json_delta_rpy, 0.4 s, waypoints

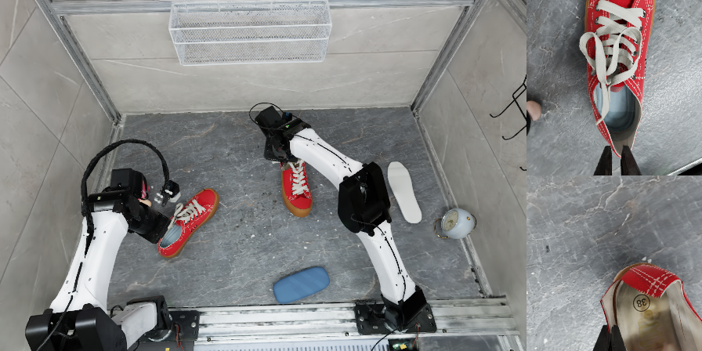R 488 -36 79, 44 -4 -90, -19 -98 -5, 3. L 223 300 128, 21 -13 -97, -54 -84 0, 10. Camera -102 36 900, 53 -1 -85, -3 -100 -1

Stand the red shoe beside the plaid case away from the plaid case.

{"right": {"position": {"x": 31.4, "y": 1.1, "z": -10.3}, "rotation": {"roll": 0.5, "pitch": -6.4, "yaw": -2.8}, "grip": 0.00}, "left": {"position": {"x": 0.0, "y": 0.0, "z": -0.1}, "rotation": {"roll": 0.0, "pitch": 0.1, "yaw": 0.0}, "grip": 0.10}}
